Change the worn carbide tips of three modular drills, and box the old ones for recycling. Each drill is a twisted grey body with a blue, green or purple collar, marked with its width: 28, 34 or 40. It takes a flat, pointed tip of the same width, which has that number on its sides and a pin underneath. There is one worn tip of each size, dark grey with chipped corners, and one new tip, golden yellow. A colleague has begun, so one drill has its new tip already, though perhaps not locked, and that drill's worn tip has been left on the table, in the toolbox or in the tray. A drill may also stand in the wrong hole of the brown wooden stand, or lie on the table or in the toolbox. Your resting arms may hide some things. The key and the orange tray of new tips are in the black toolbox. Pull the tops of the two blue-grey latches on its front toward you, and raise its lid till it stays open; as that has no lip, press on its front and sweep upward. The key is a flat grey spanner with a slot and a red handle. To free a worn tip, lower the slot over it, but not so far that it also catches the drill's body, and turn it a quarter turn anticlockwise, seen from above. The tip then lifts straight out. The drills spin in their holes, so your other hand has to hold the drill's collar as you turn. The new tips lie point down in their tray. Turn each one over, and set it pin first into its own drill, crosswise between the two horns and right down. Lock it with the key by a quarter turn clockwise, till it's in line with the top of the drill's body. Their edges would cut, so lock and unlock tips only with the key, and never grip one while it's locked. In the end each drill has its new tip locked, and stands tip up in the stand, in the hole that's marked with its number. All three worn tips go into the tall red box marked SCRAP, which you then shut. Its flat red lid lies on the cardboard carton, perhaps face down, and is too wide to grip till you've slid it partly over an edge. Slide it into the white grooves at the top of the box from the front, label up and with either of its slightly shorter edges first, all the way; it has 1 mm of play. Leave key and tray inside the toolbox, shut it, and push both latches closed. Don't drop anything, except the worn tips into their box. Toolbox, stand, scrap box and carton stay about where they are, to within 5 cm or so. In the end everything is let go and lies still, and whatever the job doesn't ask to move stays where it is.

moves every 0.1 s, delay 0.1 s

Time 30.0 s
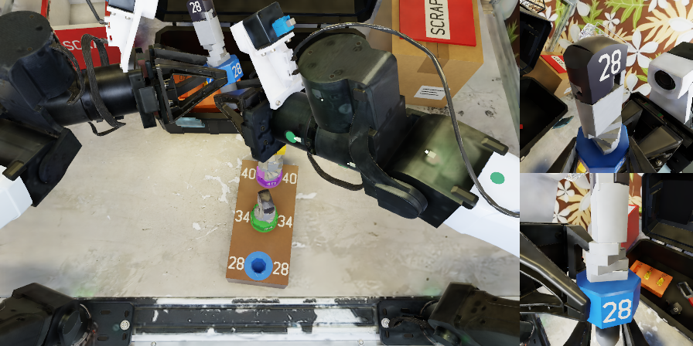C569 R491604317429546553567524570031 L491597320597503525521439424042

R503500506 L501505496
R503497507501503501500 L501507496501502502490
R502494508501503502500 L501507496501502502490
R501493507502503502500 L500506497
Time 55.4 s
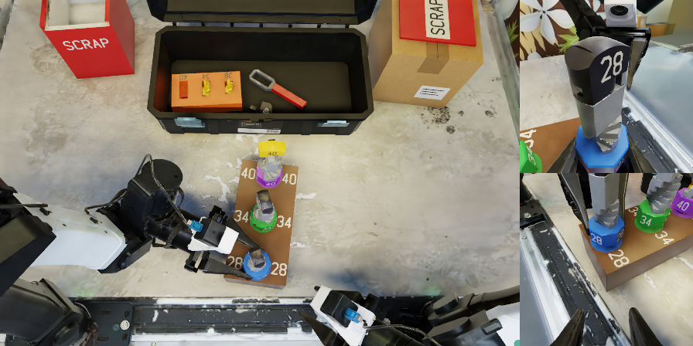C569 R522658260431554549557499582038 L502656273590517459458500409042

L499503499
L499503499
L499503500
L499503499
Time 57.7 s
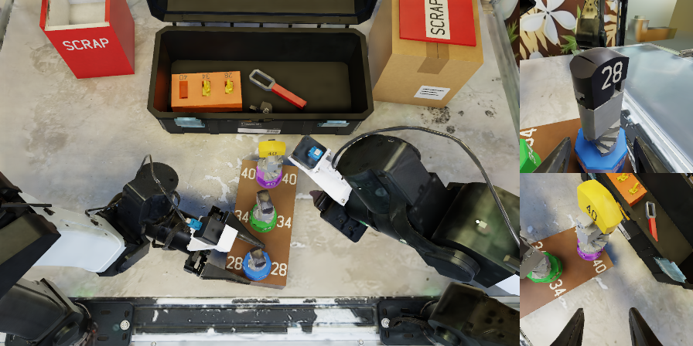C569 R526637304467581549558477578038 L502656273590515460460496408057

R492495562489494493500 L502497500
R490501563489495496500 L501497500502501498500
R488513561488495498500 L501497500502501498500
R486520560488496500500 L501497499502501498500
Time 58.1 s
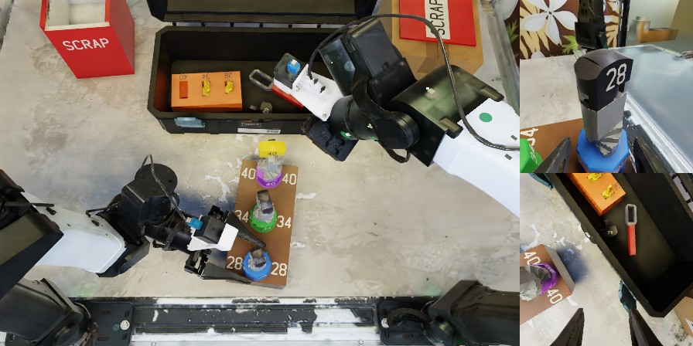C569 R525636329476588541558479579038 L502656273591515461461496408057

R484530555488497502500 L501497499502501498500
R483536552489497504500 L501497499
R483541545490497505500 L500497499
R483542543492497506500 L500497499
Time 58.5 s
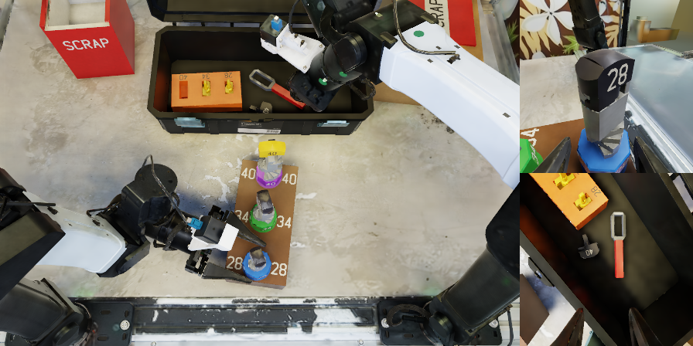C569 R521647350477592531559487580038 L502656273591515462462497408057

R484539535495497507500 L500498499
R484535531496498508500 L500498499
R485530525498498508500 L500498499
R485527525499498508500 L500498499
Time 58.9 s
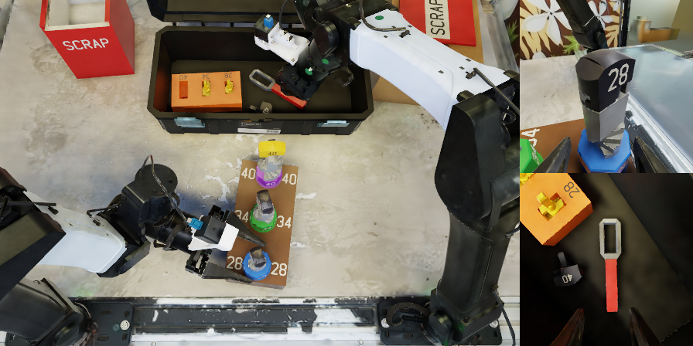C569 R518662361475594525559494580038 L502656273591515462462497408057

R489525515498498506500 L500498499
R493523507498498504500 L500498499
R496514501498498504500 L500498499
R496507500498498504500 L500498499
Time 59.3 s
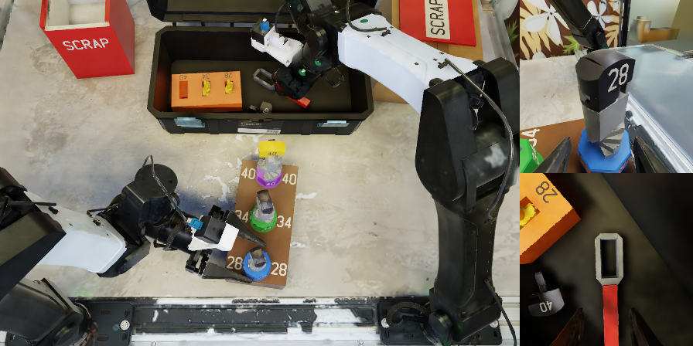C569 R516670365473593525560496580038 L502656273591515462462497408057

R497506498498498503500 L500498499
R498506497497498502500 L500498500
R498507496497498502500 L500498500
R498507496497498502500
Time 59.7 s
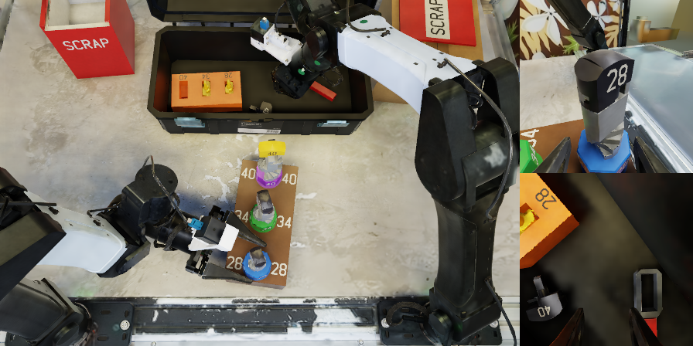C569 R516670366472592526559496580038 L502656273591515461462497408057

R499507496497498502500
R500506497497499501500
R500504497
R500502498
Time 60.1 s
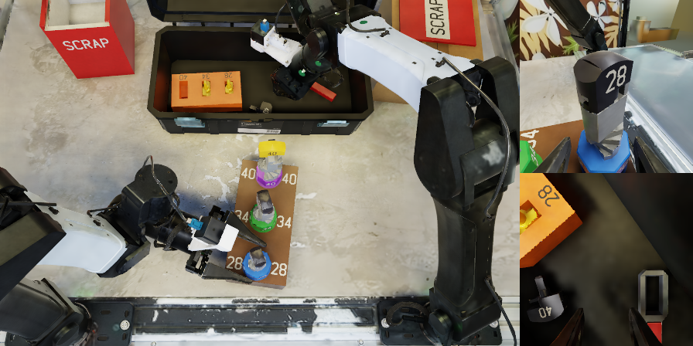C569 R515671365470592523558499581038 L502656273591515461461497408057

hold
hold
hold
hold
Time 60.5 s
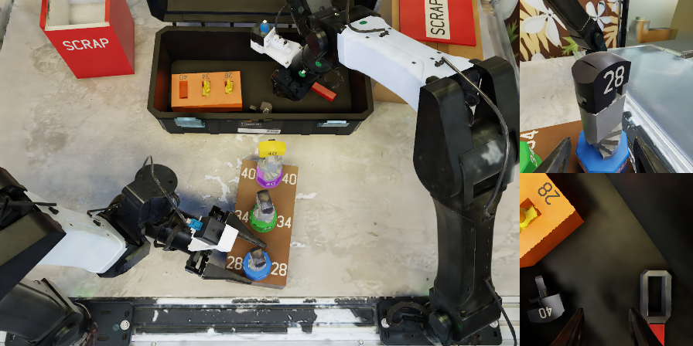C569 R515672365470593522558499581038 L502655273591514461461497408057

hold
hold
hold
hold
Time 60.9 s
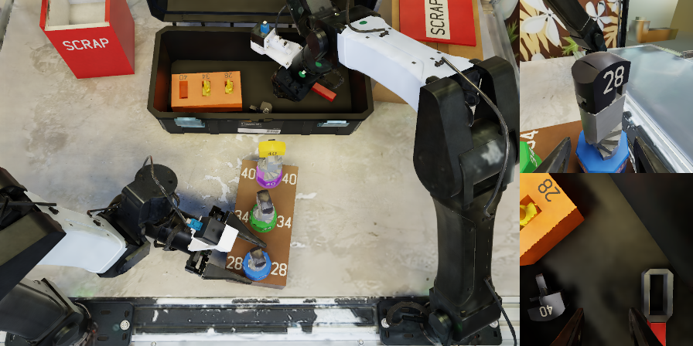C569 R515672365470593522558500581038 L502655273591514461461497408057

R508493493498497497500
R517488485495493495500
R524481481494486491500
R528473482494481489500
R527480495495479489500
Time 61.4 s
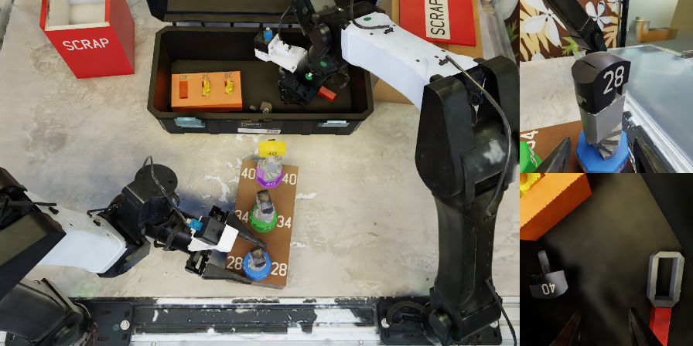C569 R520671361474596514552502586038 L502655273591514461461497408057

R527494506496479488500
R529507511496485490500
R531515509495491491500
R528508507496496494500
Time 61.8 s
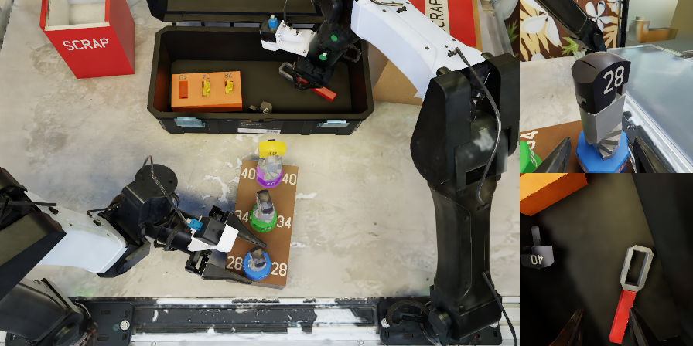C569 R526668366479597510537499593038 L502655273591514461461497408057

R522498510500498496500
R513501507
R507511502
R504512499
